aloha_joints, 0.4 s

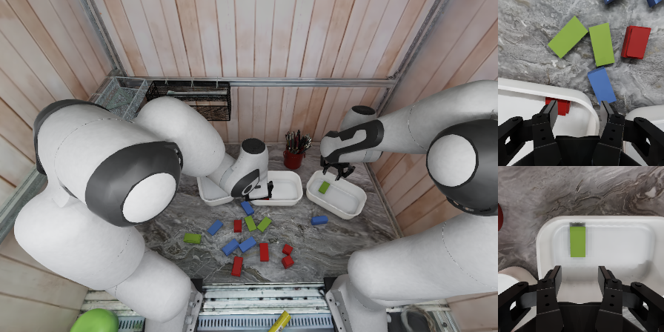R joints 2 -5 -1 -150 0 145 -8, 431 -301 139, 0 1 -100, -60 -80 0, 44. L joints -27 2 -12 -152 4 160 85, 346 22 105, 9 -5 -99, -12 99 -6, 52. Camera -125 58 879, 63 -1 -77, -1 -100 0
[-0.477, 0.031, -0.209, -2.661, 0.066, 2.792, 1.489, 0.61, 0.029, -0.080, -0.024, -2.616, 0.001, 2.533, -0.134, 0.52]

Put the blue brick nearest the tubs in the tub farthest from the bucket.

[-0.444, 0.030, -0.148, -2.816, 0.588, 3.044, 0.986, 0.66, 0.027, -0.159, -0.024, -2.667, -0.009, 2.501, -0.126, 0.52]
